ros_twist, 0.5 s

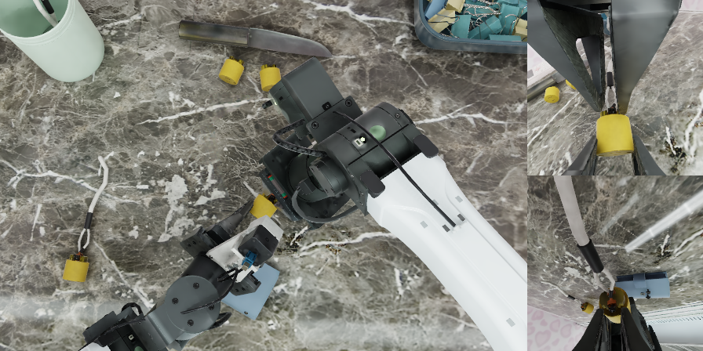R 304 -28 115, -10 37 -92, -78 -60 -16, 17. L 279 -2 90, 73 -56 -40, -67 -70 -24, 32. Camera 225 4 768, 16 -2 -99, -1 -100 2

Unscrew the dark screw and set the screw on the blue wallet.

right_twist: {linear: {x: 0.000, y: 0.001, z: 0.002}, angular: {x: 0.00, y: 0.00, z: 0.00}}
right_gripper: {position: 0.017}
left_twist: {linear: {x: -0.001, y: 0.001, z: -0.005}, angular: {x: 0.02, y: 0.01, z: 0.00}}
left_gripper: {position: 0.000}
